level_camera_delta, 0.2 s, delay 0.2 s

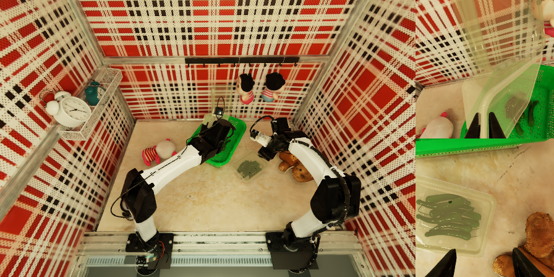R 282 711 494, -16 91 38, 63 -21 75, 64. L 8 568 544, -9 33 94, 96 28 -1, 11. Camera 871, 0 78 63, 100 1 0

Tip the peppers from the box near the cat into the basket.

R500500500500500500499 L462513440480502476498
